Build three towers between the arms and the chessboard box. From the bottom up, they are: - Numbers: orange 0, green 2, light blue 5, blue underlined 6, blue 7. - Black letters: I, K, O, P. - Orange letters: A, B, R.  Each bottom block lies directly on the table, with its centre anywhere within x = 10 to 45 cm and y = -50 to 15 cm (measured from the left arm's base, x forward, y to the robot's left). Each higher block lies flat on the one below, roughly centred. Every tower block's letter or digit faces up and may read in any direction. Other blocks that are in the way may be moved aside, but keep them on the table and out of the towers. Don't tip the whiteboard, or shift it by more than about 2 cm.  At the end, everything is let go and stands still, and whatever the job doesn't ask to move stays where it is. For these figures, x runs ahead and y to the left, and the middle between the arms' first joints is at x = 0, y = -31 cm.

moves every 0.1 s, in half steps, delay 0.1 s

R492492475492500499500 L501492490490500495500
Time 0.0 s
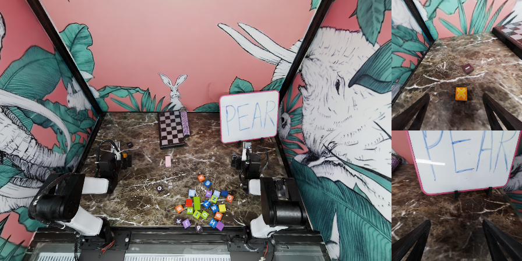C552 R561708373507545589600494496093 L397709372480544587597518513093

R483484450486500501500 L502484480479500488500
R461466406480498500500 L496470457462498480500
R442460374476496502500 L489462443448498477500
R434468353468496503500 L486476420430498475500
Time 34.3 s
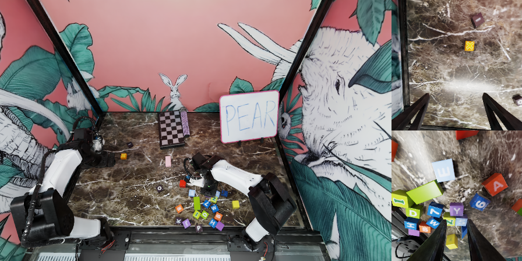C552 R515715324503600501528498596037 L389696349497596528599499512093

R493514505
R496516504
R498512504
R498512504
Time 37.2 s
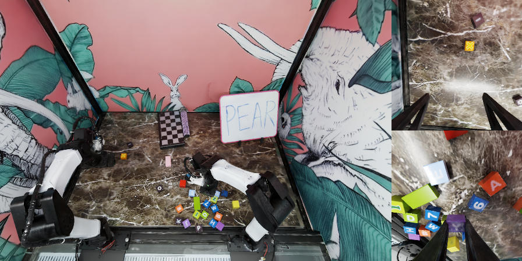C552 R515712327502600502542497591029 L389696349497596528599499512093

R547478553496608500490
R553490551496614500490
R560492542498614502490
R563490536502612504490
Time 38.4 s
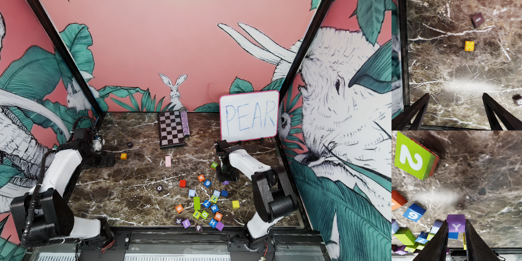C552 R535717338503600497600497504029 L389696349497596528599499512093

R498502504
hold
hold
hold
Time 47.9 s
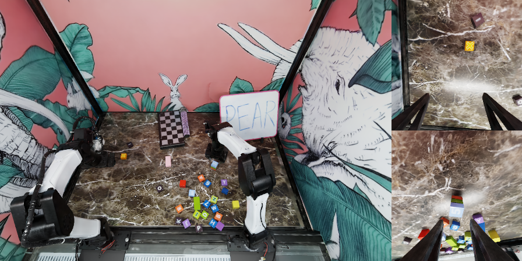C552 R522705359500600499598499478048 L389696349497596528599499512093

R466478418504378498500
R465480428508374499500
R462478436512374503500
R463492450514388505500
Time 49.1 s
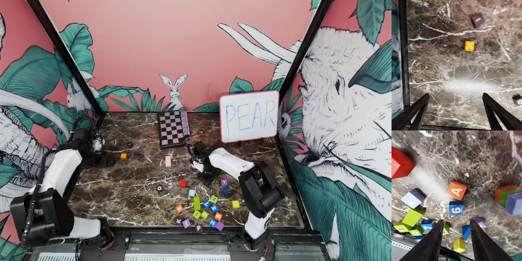C552 R514714337502600499568499573048 L389696349497596528599499512093

R496500500
R496500498
R496500498
hold
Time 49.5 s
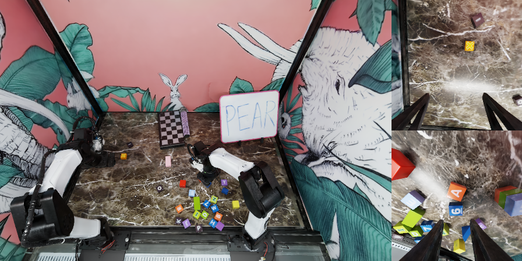C552 R514714337502600500568499573048 L389696349497596528599499512093

hold
hold
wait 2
R499514506
R499528512502502502500
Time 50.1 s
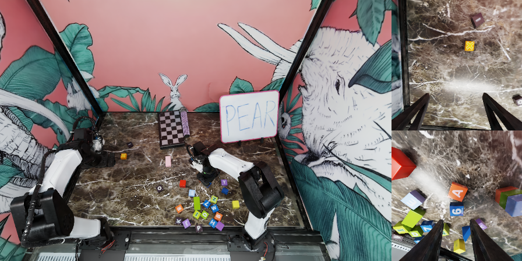C552 R514715337502600500568498574048 L389696349497596528599499512093

R499540510
R501546508
R499538506500502502500
R499532506
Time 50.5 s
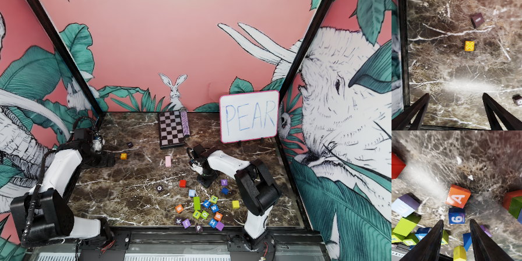C552 R514721336503600499568499574048 L389696349497596528599499512093

R500520504500502502500
R502514502
R500508502500502500472
R502504502498502500472
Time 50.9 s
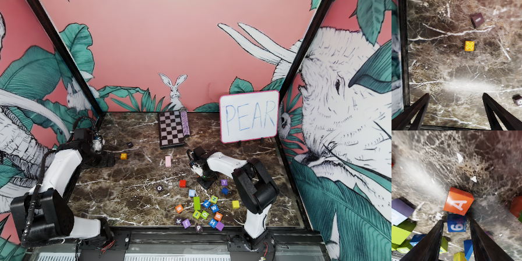C552 R514724336503600499568498574035 L389696349497596528599499512093

R497494508500502502485
R495484512504502504492
R500464504500498502492
R506444497496494500492
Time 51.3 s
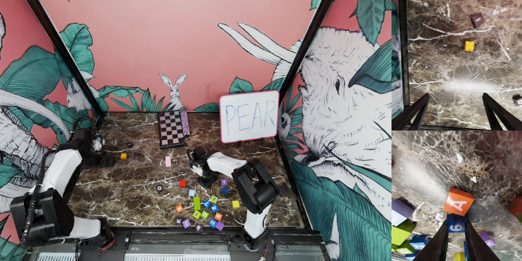C552 R514724336503600499568498574029 L389696349497596528599499512093

R518418504494484497490
R525400514494476499490
R539392556496466500490
R548392591496460502490
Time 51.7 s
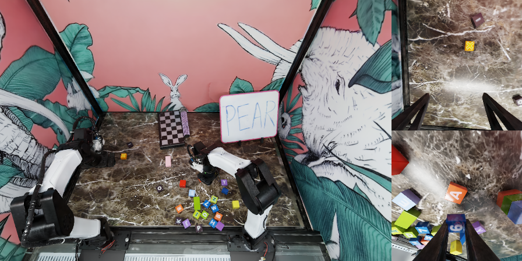C552 R515715339504600497563499577029 L389696349497596528599499512093

R548420609500462502490
R544460605500464502490
R532496567498472500490
R519506550500480500490
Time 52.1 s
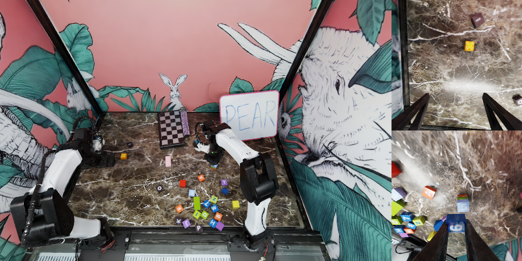C552 R522704360502600503552497585029 L389696349497596528599499512093

R508514517498488500490
R504518498496494500490
R501514494
R503512494
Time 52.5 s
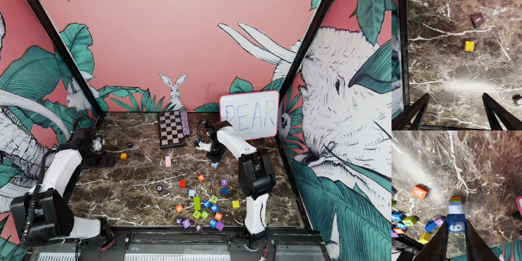C552 R523706361503600501549498587029 L389696349497596528599499512093

R502504500
hold
hold
hold
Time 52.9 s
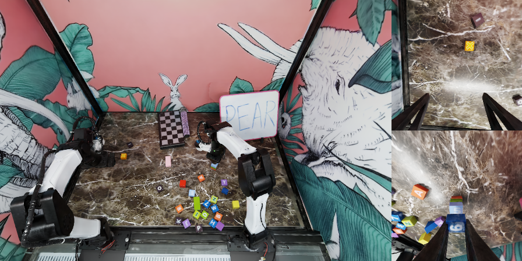C552 R523706361503600501549498587029 L389696349497596528599499512093

hold
hold
R504514504500496502490
R505524509500492502490
R505530507500494502490
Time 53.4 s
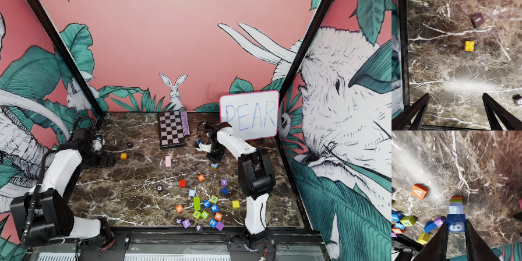C552 R524708361503600501547498588029 L389696349497596528599499512093

R506530505
R502522502500500502490
R502514502
R500506504500502502516
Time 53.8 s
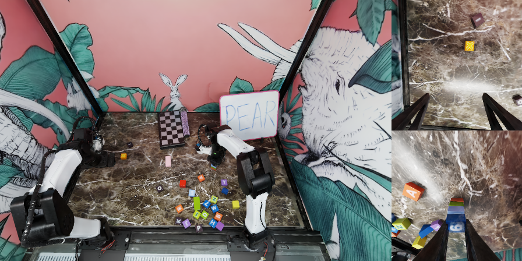C552 R524712361503600500545498589029 L389696349497596528599499512093

R500504502500502502516
R500490504502502502512
R499478508506502505500
R498454500504504504500
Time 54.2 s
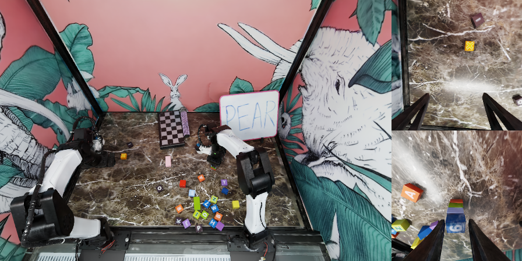C552 R524712361503600500545498589043 L389696349497596528599499512093

R499430492502506502500
R494402481508518505500
R491384473513530507500
R491406427511548509500
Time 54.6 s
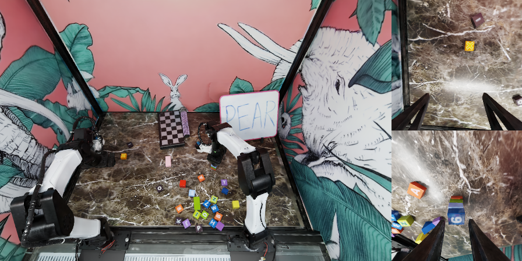C552 R525705360503600501550498587043 L389696349497596528599499512093

R487438388509558509500
R490472350501566506500
R489490346499570506500
R485496360503574508500
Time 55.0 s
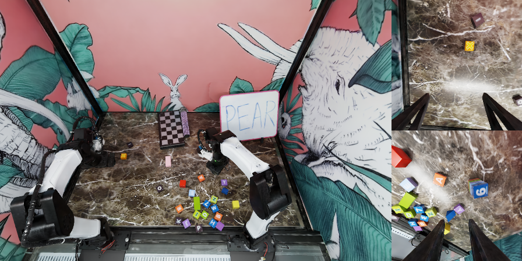C552 R523700337503600501569498572043 L389696349497596528599499512093

R482502370507576511500
R481528384507570511500
R482550394505562511500
R487558424503548508500
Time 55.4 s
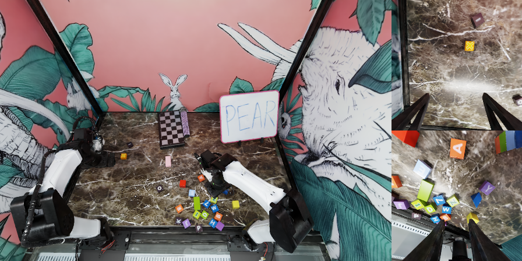C552 R522705314503600500585498552043 L389696349497596528599499512093

R490550453503534506500
R490532483503522506500
R492524495504512504500
R492510503504508504500
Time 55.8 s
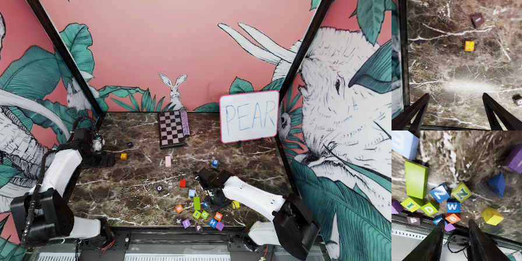C552 R523713307505600497590497543043 L389696349497596528599499512093

R492504503504506504500
R491498505504506502500
R494496503504504502500
R496496502
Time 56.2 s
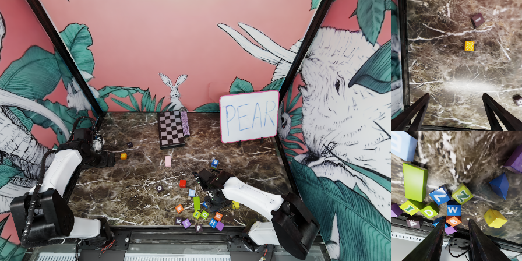C552 R523715307504600498591497542043 L389696349497596528599499512093

R496496502
R496496502
R496496502
R498496502
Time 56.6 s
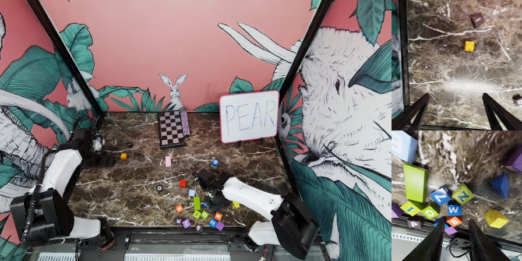C552 R522715307504600498591497541043 L389696349497596528599499512093

R498496502
R498496502
hold
hold
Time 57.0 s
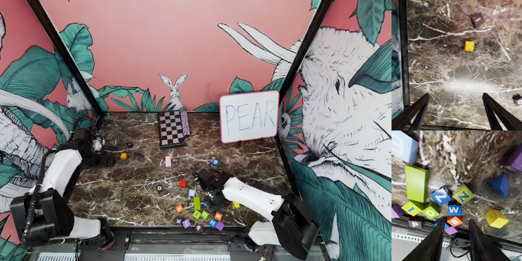C552 R522714307503600499592498540044 L389696349497596528599499512093

hold
hold
R496516504
R489530507500502502500
R493544505
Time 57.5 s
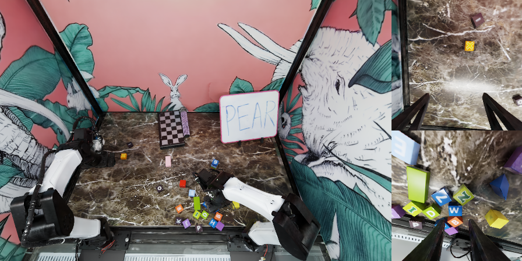C552 R521715308502600500592498540044 L389696349497596528599499512093

R498552500
R502548496496500498500
R504542496
R504530498498500496500
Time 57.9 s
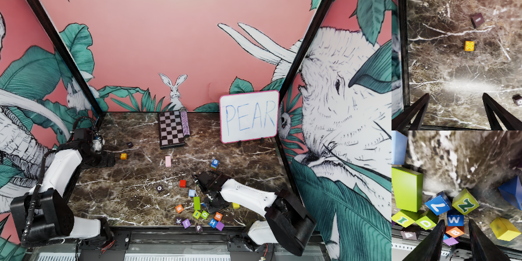C552 R522721307503600499592498540044 L389696349497596528599499512093

R506522497
R504516496496500496477
R507512495496500496477
R502506496496500498487
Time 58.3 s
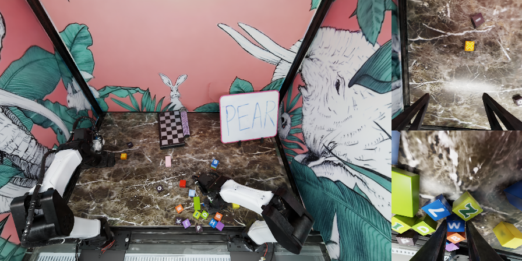C552 R521723307502600499592498540031 L389696349497596528599499512093

R500500500498500500492
R509480495496494496492
R517462490493490493492
R513438511494472495490
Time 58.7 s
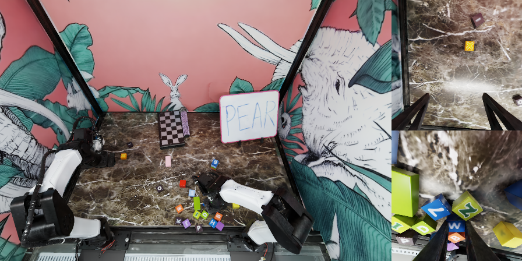C552 R522721307503600498591498541029 L389696349497596528599499512093

R507424531498456500490
R505444573500428500490
R507468599500404498490
R507490611500392496490
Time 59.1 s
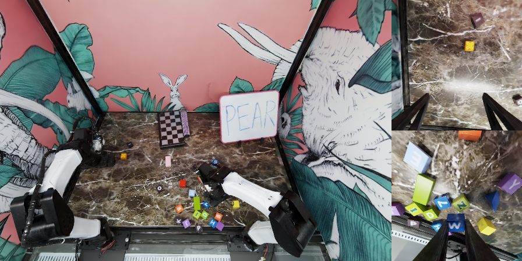C552 R521711317500600502579499561029 L389696349497596528599499512093

R503500611504388496490
R505520577502412498490
R507540549500440498490
R509546515496466496490
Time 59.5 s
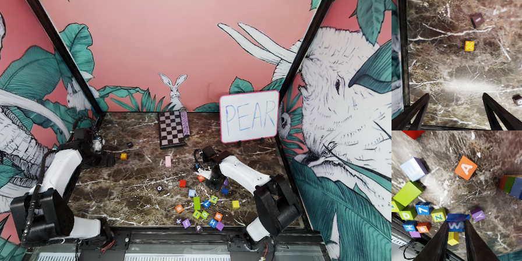C552 R522713331500600503547497588029 L389696349497596528599499512093

R508542499494484495490
R509528493494492495490
R506520497496496496490
R506516499496496496490
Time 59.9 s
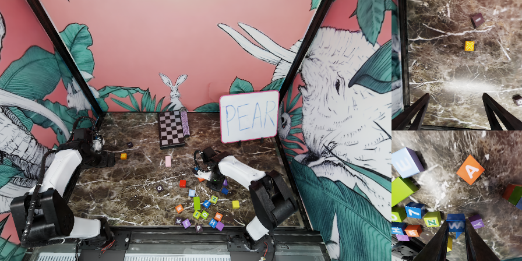C552 R522716331501600502543498590029 L389696349497596528599499512093

R508516497494496495490
R511516495494498495490
R511516495494498495490
R507512495496498496490
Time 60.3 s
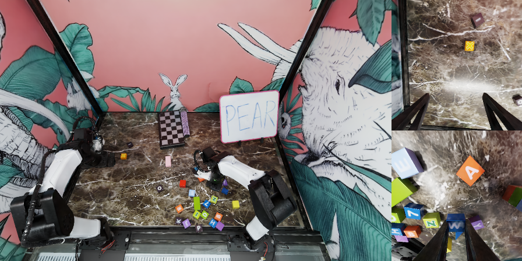C552 R522717331501600502542498591029 L389696349497596528599499512093

R506506499
R504502500
hold
hold
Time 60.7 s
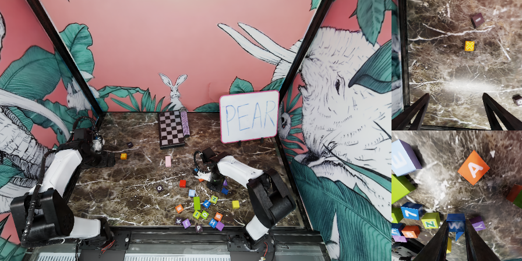C552 R523718331502600501541498591029 L389696349497596528599499512093

R502512504
R503524508500498500490
R503530506
R502530504
